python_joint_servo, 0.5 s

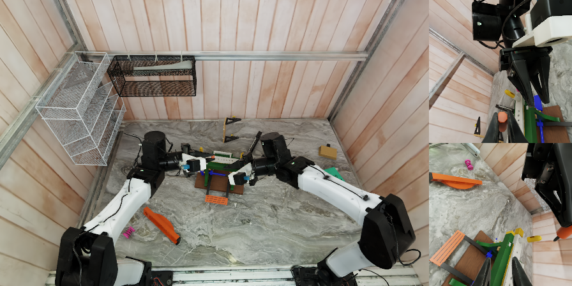R joints 33 88 65 -14 -42 -78, 295 13 217, 14 89 -44, 68 24 69, 24. L joints -15 77 54 6 62 62, 309 72 284, 21 -97 -14, -70 -5 -72, 10. Camera -123 71 887, 63 -2 -78, -2 -100 0
right.servo_j([0.569, 1.534, 1.138, -0.246, -0.728, -1.360])
right.gripper.move(0.024)
left.servo_j([-0.261, 1.343, 0.944, 0.103, 1.076, 1.075])
left.gripper.move(0.010)

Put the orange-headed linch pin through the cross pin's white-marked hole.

right.servo_j([0.629, 1.662, 1.285, -0.331, -0.629, -1.398])
left.servo_j([-0.156, 1.385, 1.053, -0.404, 1.079, 1.088])
left.gripper.move(0.000)
